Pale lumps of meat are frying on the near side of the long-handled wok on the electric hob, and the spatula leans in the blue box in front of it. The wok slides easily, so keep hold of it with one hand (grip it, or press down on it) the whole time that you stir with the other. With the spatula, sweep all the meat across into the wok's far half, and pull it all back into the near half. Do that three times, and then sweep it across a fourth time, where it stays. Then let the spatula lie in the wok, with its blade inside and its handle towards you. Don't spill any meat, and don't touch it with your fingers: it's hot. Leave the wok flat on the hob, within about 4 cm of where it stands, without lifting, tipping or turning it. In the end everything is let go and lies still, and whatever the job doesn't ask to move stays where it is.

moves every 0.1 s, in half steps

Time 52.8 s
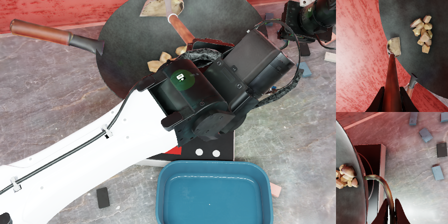C560 R554638377474587543595530495007 L504606343487543589473585455020

R504504498 L504540522488494497490
R502504496 L501556492483498493490
R504506496 L505558462477502488490
R504504496 L509570438469508490490
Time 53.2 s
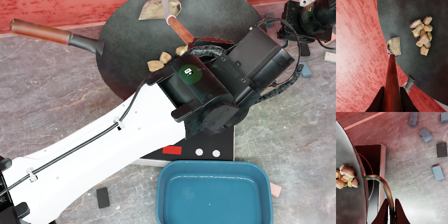C560 R554638378474587543595531495008 L504610346484544588478586453020

R504506496 L510576415461512491490
R504506496 L509578402455514489490
R504506496 L510574398453514486490
R504506494 L508558392451514484490
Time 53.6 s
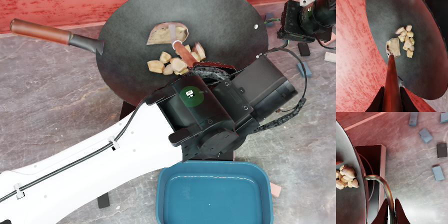C560 R554638378474586543595531495008 L505615335490553584481582446020

R504506494 L511546386447514482490
R504506494 L510542394449514484490
R504506494 L513530387447516480490
R504506494 L518516371444520476490
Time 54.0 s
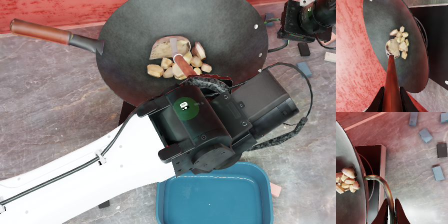C560 R554638378474586543595531495008 L504614328493557582486580442020

R504506494 L521514375444522476490
R504506494 L527508386452524474490
R504506494 L530508400458522475490
R504506494 L521498431475518484490
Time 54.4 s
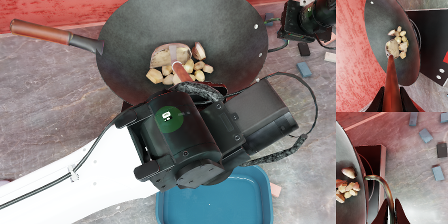C560 R554638378474586543595531495008 L503609321497560580489580440020

R504506494 L511486463489512491490
R504506494 L509458467504508496490
R504506494 L498424470522504500490
R505506492 L496430474520502500490
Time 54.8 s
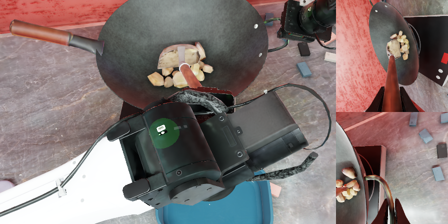C560 R553638378474586544595531495008 L506604316503557582487582444020

R505506492 L487452487514498501490
R505506492 L478470500508496501490
R505506492 L476476504506494500490
R505506492 L478478504506494500490
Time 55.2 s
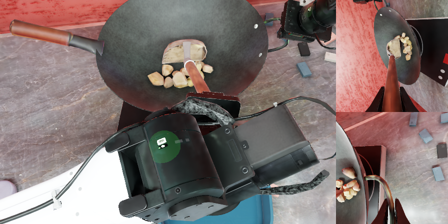C560 R553638378474586544595531495008 L506602314504555584486583446019

R505506492 L480478504506494500490
R505506492 L482480505504496498490
R505506492 L486482503
R505506492 L492488501
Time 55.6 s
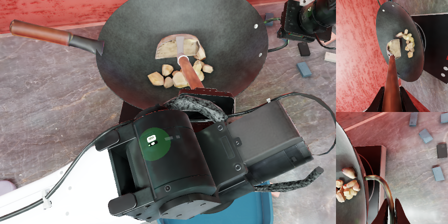C560 R553638378474586544595531495008 L504599314503553585487584448019

R505506492 L498496500
R505506492 L504502500
R505506492 L504506500
R505506492 L504506498
R505506492 L503506514507498517490
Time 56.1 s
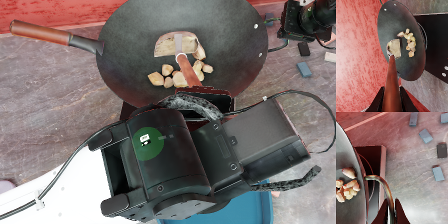C560 R553638378474586544595531495008 L503598314502552585488585448019

R505506492 L502506528516496531490
R505506492 L506528549507496537490
R505506492 L513554565495496538490
R505506492 L515566565487498533490
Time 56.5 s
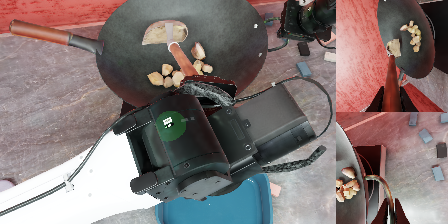C560 R553638378474586544595531495008 L503600322492549587479584450019

R505506492 L520574558486498527490
R505506492 L523580546484500523490
R505506492 L525576520479502506490
R505506492 L522574498474504494490
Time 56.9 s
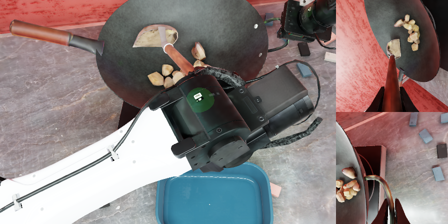C560 R553638378474586544595531495008 L503609329485553584474580445019

R505506492 L519564459475508488490
R505506492 L517566431475510488490
R505506492 L511552409477512486490
R505506492 L510542394475514482490
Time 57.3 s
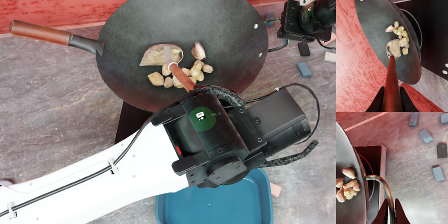C560 R553638378474586544595531495008 L504614322489557581476578442019

R505506492 L508544398473514484490
R505506492 L510542394471514484490
R505506492 L511538386469514484490
R505506492 L512540401467514487490
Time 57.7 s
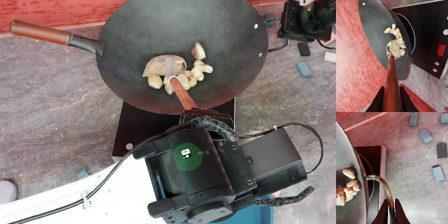C560 R553638378474586544595531495008 L502612312494557582479580444019

R505506492 L520538417469514488490
R505506492 L527538438473512490490
R505506492 L520520473488510495490
R505506492 L512496499506510498490
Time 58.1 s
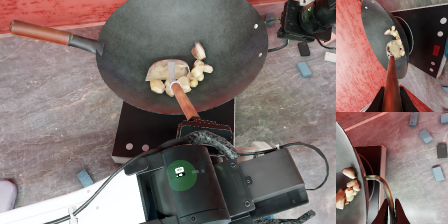C560 R553638378474586544595531495008 L502611309497556582480581444019

R505506492 L495466492515518487490
R505506492 L479436482524526478490
R505506492 L476420502523528462490
R505506492 L486416525520528451490
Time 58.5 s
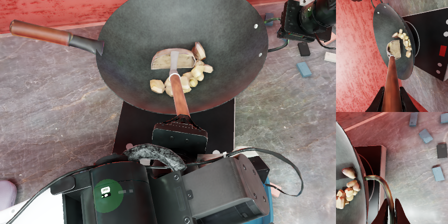C560 R553638378474586544595531495008 L496602307512549586486587453019

R505506492 L496440552512530451490
R505506492 L505464565505534454490
R505506492 L519486570499540456490
R505506492 L529492568497546454490
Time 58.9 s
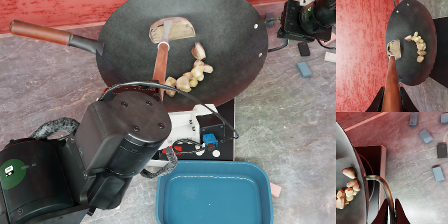C560 R553638378474586544595531495008 L486597319525543587504589455019

R505506492 L540492551499544460490
R505506492 L545502547497544464490
R505506492 L542506549494542467490
R505506492 L534514559490540467490
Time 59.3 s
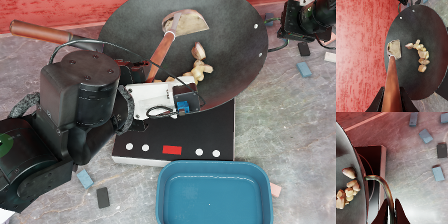C560 R553638378474586544595531495008 L483600330537542583513586450019

R505506492 L533512547494534473490
R505506492 L533520547494532477490
R505506492 L528524548491530481490
R505506492 L520524558491528481490
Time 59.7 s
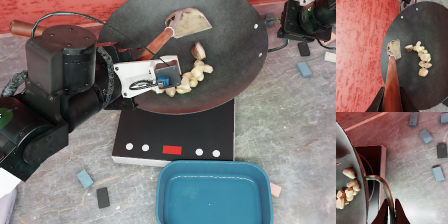C560 R553638378474586544595531495008 L480604340543545578518581443019

R505506492 L513542537486520495490
R505506492 L522554506484518505490
R505506492 L529550486485518509490
R505506492 L525566462477514510490
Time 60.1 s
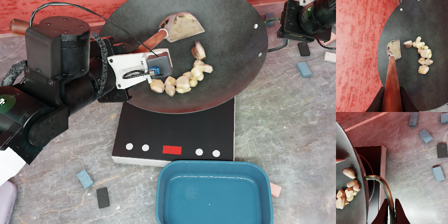C560 R553638378474586544595531494008 L477607344542548577518579441019

R505506492 L521580437467510514490
R505506492 L517582435467510512490
R505506492 L510586417459508515490
R505506492 L505590402454508519490
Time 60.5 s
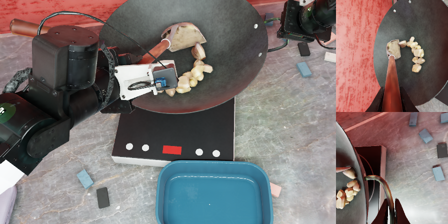C560 R553638378474586544595531494008 L479609338541552575515577438020

R505506492 L505590402454508519490
R505506492 L506586392450508522490
R505506492 L513584375444512524490
R505506492 L522574361440518526490
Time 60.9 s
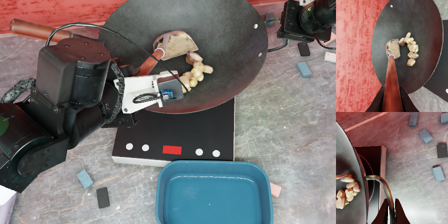C560 R553638378474586544595531494008 L478607332534555576516577438020

R505506492 L519582377442522522490
R505506492 L524580373438526521490
R505506492 L526588392443526518490
R505506492 L536578400449532514490
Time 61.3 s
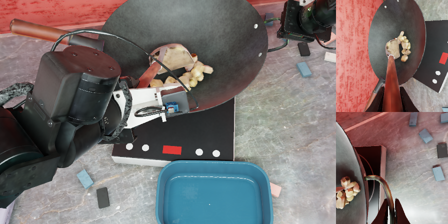C560 R553638378474586544595531494008 L479603322531561573514573434020

R505506492 L544572423459532509490
R505506492 L541544459476524504490
R505506492 L541516489492518499490
R505506492 L535486489502508502490
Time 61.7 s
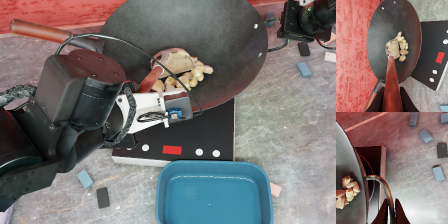C560 R553638378474586544595531494008 L480603320530561573512573433020

R505506492 L531454484514500505490
R505506492 L540414471518506497490
R505506492 L540384469521508488490
R505506492 L529414482515506487490
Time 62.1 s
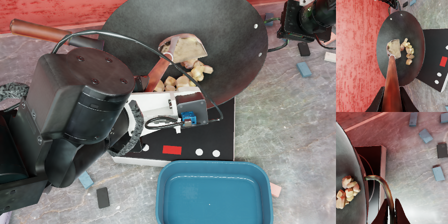C560 R553638378474586544595531494008 L485588315534553577512579440019

R505506492 L521460494507504492490
R505506492 L518506501
R505506492 L520518502496504504490
R505506492 L524514502496506500490
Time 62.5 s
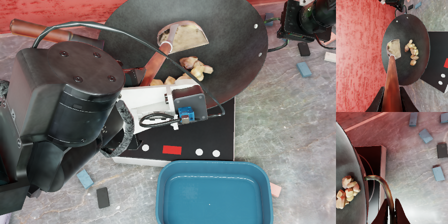C560 R553638378474586544595531494008 L485585314533552579512580442019

R505506492 L524508502498506498490
R505506492 L522506500498506496490
R505506492 L520502500498506496490
R505506492 L516500499498506496490
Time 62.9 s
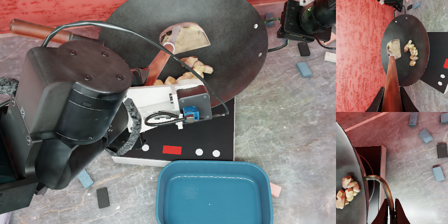C560 R553638378474586544595531494008 L486586315534552578512580441019

R503506492 L514502499
R503506492 L508500499
R505506492 L504500498
R505506492
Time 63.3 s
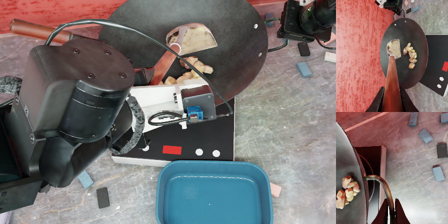C560 R553638378474586544595531494008 L487586315536552577512580441019

R505506492
R505506492
R503506492
R505506492
R505506492
R503506492
R505506492
R505506492 L514508523506498504490
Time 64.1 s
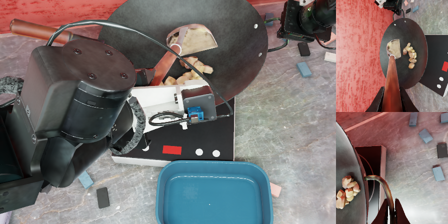C560 R553638378474586544595531494008 L488587315536552577512580441019

R503506492 L531518546511496509490
R505506492 L547526566517496511490
R505506492 L541522563515494511490
R505506492 L525524568516494505490
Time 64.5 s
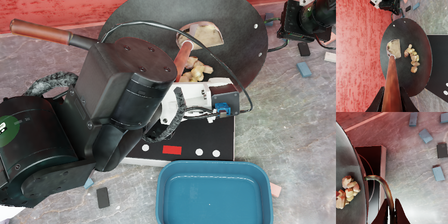C560 R553638378474586544595531494008 L495593322534552579506582443019

R503506492 L511522571514496497490
R503506492 L504530579515496493490
R505504492 L509522563511500493490
R505506492 L512526553506502494490
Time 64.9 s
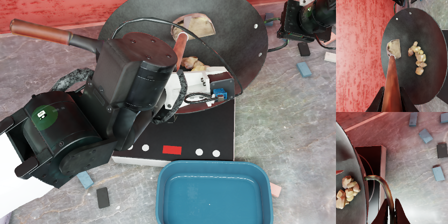C560 R553638378474586544595531494008 L494600332530549582508584446019

R505506492 L510536551502504496490
R505506492 L502556554496502498490
R503506492 L501544542
R503504492 L499550514486502503490
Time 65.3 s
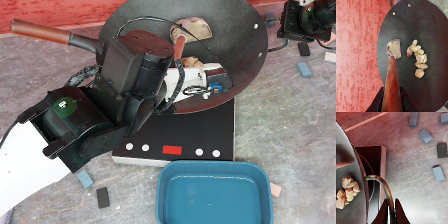C560 R553638378474586544595531494008 L493608338529551581508583445019

R503506492 L497552488477504506490
R503504492 L495550462473504508490
R503504492 L493556435467504512490
R503504492 L495560407459508513490
